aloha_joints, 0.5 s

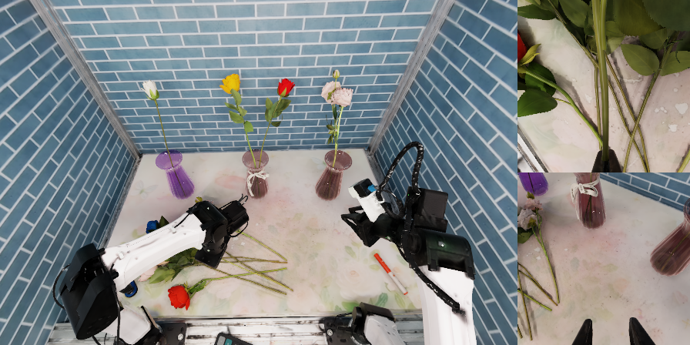R joints -15 52 64 -62 -37 -36, 238 -265 287, 65 45 -61, 57 -82 0, 27. L joints -47 94 72 -73 -7 -115, 201 124 118, 4 15 -99, 92 -38 -2, 1. Camera -60 -25 846, 63 0 -78, -2 -100 -2
[-0.815, 1.646, 1.261, -1.268, -0.128, -2.006, 0.02, -0.263, 0.904, 1.113, -1.083, -0.652, -0.632, 0.29]

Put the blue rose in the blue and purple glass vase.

[-0.817, 1.627, 1.277, -1.282, -0.151, -1.997, 0.00, -0.264, 0.907, 1.109, -1.081, -0.648, -0.633, 0.28]
